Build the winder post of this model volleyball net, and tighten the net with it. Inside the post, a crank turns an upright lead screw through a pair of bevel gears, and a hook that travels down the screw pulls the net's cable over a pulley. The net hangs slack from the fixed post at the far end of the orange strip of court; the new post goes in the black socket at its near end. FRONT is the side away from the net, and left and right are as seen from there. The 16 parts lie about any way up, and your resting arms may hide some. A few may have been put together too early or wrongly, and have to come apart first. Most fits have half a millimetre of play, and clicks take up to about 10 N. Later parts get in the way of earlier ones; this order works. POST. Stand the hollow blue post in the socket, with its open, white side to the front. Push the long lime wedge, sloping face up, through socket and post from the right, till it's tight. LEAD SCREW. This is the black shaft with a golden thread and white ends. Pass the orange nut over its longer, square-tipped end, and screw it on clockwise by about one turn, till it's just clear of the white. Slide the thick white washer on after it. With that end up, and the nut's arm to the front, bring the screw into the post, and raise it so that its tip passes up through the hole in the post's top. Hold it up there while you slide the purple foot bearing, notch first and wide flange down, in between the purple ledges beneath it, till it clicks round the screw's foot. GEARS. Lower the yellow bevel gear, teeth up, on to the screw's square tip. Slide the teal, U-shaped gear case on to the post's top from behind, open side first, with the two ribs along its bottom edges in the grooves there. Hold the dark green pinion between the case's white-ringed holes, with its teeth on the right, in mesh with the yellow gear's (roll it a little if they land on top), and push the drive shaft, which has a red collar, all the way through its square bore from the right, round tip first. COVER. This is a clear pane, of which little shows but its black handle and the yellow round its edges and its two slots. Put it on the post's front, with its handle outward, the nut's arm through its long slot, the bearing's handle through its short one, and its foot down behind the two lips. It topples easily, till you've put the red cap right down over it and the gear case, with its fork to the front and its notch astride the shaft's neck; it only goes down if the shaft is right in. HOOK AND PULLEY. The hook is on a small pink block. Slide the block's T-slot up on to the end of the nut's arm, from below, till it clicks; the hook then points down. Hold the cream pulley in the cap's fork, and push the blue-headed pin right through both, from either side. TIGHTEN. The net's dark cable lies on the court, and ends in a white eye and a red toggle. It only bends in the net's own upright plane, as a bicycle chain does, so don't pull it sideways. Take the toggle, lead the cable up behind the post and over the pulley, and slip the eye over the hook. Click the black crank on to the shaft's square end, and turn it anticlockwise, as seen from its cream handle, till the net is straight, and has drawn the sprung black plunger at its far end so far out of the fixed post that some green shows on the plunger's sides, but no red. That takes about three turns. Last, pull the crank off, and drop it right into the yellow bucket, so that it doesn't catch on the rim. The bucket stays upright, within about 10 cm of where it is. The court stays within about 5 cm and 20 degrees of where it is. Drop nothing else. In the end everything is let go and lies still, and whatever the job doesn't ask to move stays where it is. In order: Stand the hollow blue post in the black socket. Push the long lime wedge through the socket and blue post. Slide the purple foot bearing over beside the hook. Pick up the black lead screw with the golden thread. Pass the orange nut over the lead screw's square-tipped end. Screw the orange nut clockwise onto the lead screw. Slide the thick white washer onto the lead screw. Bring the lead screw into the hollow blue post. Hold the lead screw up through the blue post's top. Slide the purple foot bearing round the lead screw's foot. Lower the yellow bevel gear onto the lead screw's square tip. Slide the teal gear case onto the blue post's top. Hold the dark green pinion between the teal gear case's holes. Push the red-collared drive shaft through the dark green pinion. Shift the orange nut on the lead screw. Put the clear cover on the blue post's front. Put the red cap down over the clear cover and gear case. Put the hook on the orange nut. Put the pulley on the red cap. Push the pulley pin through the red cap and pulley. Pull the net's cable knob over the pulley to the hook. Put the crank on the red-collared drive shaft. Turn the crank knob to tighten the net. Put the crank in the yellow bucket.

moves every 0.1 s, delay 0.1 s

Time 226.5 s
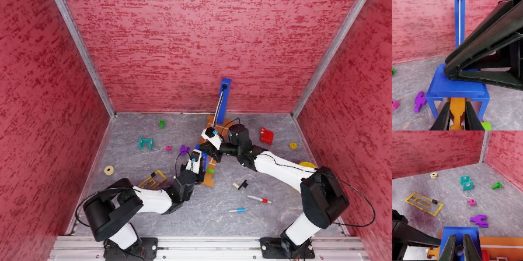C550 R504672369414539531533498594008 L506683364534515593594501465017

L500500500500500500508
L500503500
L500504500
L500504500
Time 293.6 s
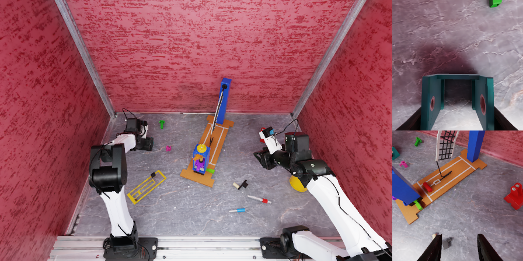C550 R566667361465566566588498548041 L433715403505587549600499490064

L522452495500501500490
L533450492500502499490
L540452491
L539461488
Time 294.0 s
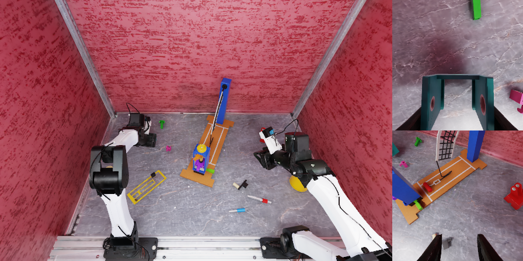C550 R566667361465566566588498548041 L440706403507587549599499488064

L537470486498500499490
L536471485
L535468487499499499490
L536465488500499498490
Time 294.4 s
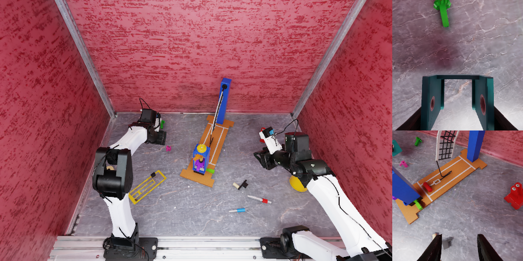C550 R566667361465566566588498548041 L453700401509588547599498485064

L536464488
L535465488500499498490
L535466487
L535467487500500499490
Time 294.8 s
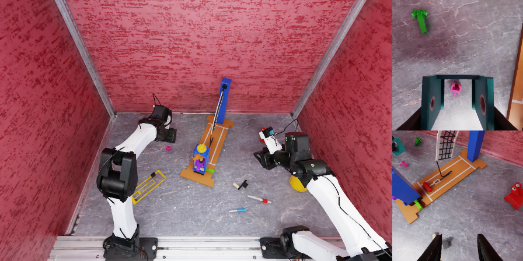C550 R566667361465566566588498548041 L468692399512588546598496483064

L533470486
L534474485499500500490
L534477486498500501490
L534480487498501501490
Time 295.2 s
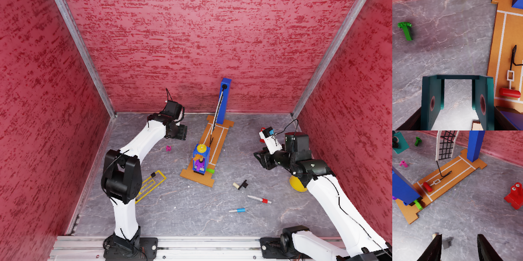C550 R566667361465566566588498548041 L482682397515586548598495479064

L534486488498502502490
L533492486497502503490
L533494486496503503490
L534492487497503503490
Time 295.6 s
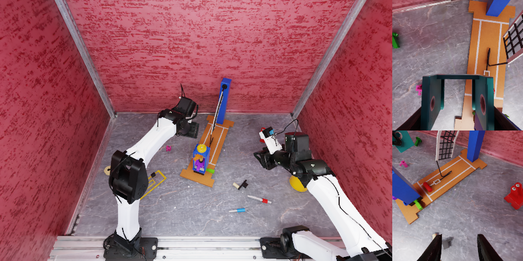C550 R566667361465566566588498548041 L496676395517586548596495474064

L534491488498504503490
L532492488499504504490
L520497490498503504490
L513499486498502504490
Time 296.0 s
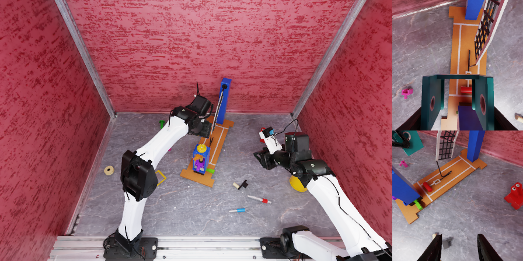C550 R566667361465566566588498548041 L508672393520585548595495468064

L509500483498501504490
L508499482499501504490
L508496484500501503490
L508494486
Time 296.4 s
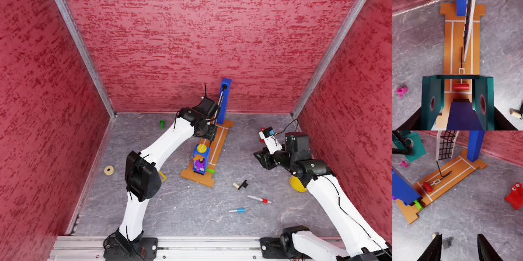C550 R566667361465566566588498548041 L512672389520586546594497466064

L503494490
L496493492
L493494492
L491495489
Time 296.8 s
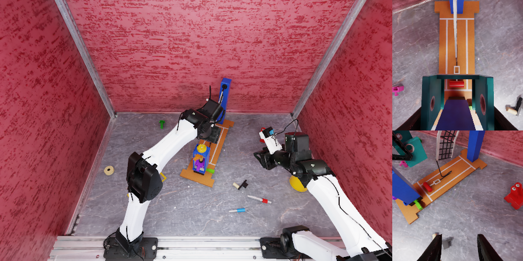C550 R566667361465566566588498548041 L515672386520587546593497464064

L491495486
L491490486
L494485489503500499490
L495484493504500499490
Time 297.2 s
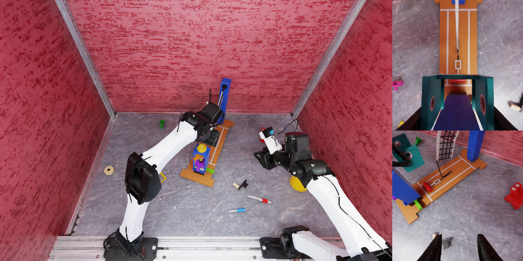C550 R566667361465566566588498548041 L514675383518588543594499465064

L496485496504500499490
L496488496503500499490
L496489496
L496489496
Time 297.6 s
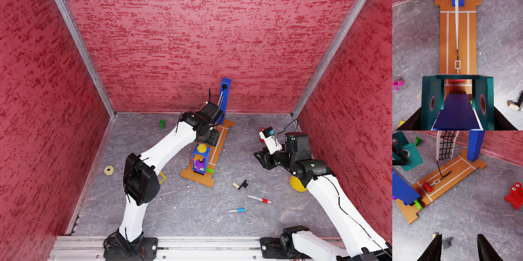C550 R566667361465566566588498548041 L513674383518588544593498464064

L496489497
L498492498
L499497499
hold
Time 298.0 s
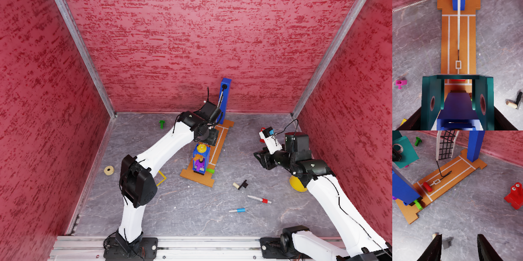C550 R566667361465566566588498548041 L512670382519586547594498465064

L500504500
L500504500
L500503500
hold
